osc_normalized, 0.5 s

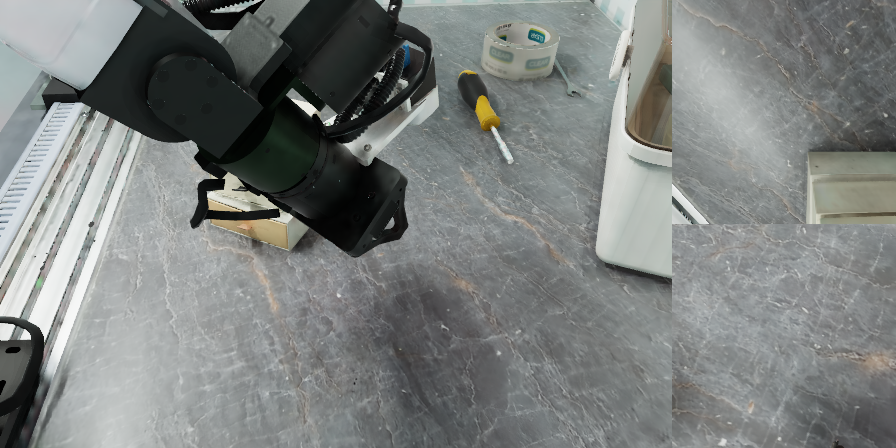R 300 -131 69, 50 42 -76, 65 -76 0, 27. L 204 95 175, -2 2 -100, 86 -50 -2, 91. Camera 247 -517 388, 4 77 -64, 100 -6 -1

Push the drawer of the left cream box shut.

[0.000, 0.000, 0.000, 0.000, 0.000, 0.000, 0.38, -0.001, 0.118, 0.003, 0.003, 0.003, 0.002, -1.00]
